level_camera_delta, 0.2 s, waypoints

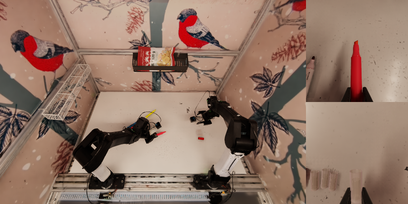R 336 795 464, -30 95 11, -23 -18 96, 14. L 25 813 370, 67 70 24, 38 -4 -92, 14. Camera 874, 1 77 64, 100 -1 0

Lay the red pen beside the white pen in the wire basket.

R462477506519505506486 L496456513499508491486
